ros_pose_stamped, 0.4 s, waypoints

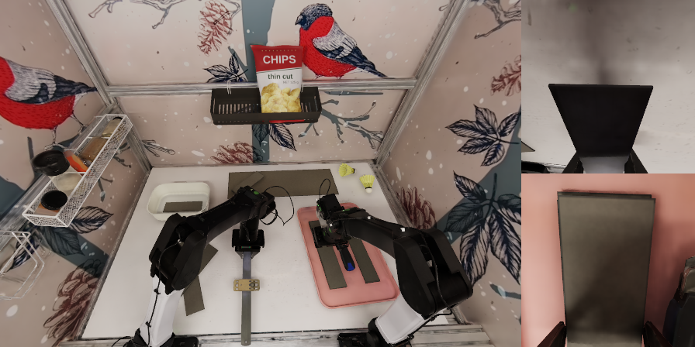R 319 -221 22, 22 2 -97, 12 -99 1, 56. L 253 63 63, -26 9 -96, 1 -100 -10, 27. Camera -62 18 811, 68 -1 -73, -2 -100 -1
right_pose: {position: {x: 0.3186, y: -0.2212, z: 0.0215}, orientation: {x: -0.992, y: -0.058, z: -0.113, w: 0.002}}
right_gripper: {position: 0.0561}
left_pose: {position: {x: 0.2535, y: 0.0631, z: 0.0634}, orientation: {x: -0.990, y: -0.011, z: 0.132, w: 0.048}}
left_gripper: {position: 0.0272}

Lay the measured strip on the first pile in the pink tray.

right_pose: {position: {x: 0.3198, y: -0.2211, z: 0.0241}, orientation: {x: -0.991, y: -0.059, z: -0.119, w: 0.001}}
right_gripper: {position: 0.0438}
left_pose: {position: {x: 0.2537, y: 0.0630, z: 0.0635}, orientation: {x: -0.990, y: -0.010, z: 0.131, w: 0.047}}
left_gripper: {position: 0.0132}
